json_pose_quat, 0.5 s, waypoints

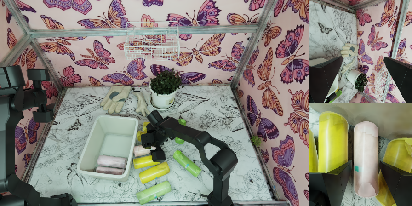R 281 -25 38, 2 41 -91, 98 17 10, 55. L 357 340 375, 78 -2 -62, 62 -3 78, 86. Camera -121 -52 883, 63 0 -77, -2 -100 -1
{"right": {"position": [0.281, -0.025, 0.038], "rotation": [0.127, -0.620, -0.755, -0.170], "gripper": 0.055}, "left": {"position": [0.357, 0.340, 0.375], "rotation": [0.309, 0.648, 0.624, 0.307], "gripper": 0.086}}

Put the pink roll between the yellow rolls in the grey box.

{"right": {"position": [0.281, -0.019, 0.025], "rotation": [0.125, -0.619, -0.756, -0.170], "gripper": 0.052}}
